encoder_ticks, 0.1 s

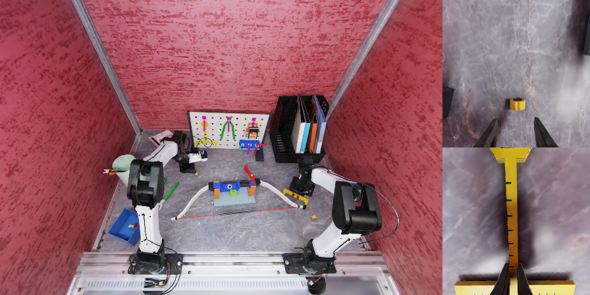R joints -4 98 54 -38 3 26, 308 -340 14, 13 -8 -99, -51 -86 0, 8. L joints -7 120 92 -54 21 68, 420 195 56, 9 -37 -93, -97 -23 -1, 41. Camera -111 64 879, 63 -2 -77, -1 -100 2
2005,3161,2667,1611,2087,2349,8,1972,3416,3100,1433,2285,2827,41

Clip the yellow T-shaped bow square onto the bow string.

2009,3130,2718,1533,2098,2352,0,1972,3416,3100,1433,2285,2827,41
